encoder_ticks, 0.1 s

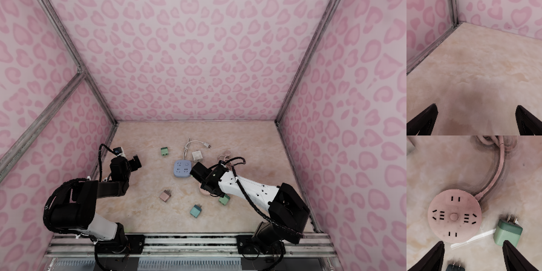R joints 51 88 61 -53 19 72, 228 -110 94, 36 -8 -93, -37 -93 -6, 66. L joints 2 90 24 39 -13 -11, 389 359 78, 86 26 -44, 33 -94 8, 93. Camera -114 -64 891, 64 1 -77, 0 -100 -1
2632,3045,2738,1442,2269,2870,66,2074,3067,2327,2490,1903,1920,93

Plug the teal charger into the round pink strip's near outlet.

2687,3095,2791,1366,2209,2997,66,2074,3067,2327,2490,1903,1920,93
